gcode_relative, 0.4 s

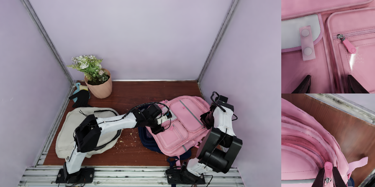R 250 -459 119, 9 -12 -99, -92 -39 -4, 10. L 262 -186 101, 18 -59 -79, -96 -28 -1, 56. Camera -120 -71 876, 64 2 -77, 1 -100 -1

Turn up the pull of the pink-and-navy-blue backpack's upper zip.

T1 G91 G1 X-2.3 Y3.7 Z3.9 A-13.7 B-5.9 C0.1 S0.0
T2 G91 G1 X-0.1 Y0.8 Z-0.3 A0.3 B0.2 C0.1 S56.3
